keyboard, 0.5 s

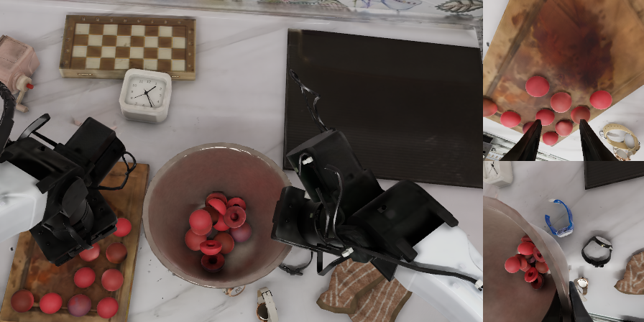R 123 704 241, -27 92 29, 94 32 -15, 8. L -166 792 233, 0 100 -1, 80 0 60, 46. Camera 863, 8 90 42, 100 -8 0

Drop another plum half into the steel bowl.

R> x8 L> a3 f28 s5 k1 j1 x1
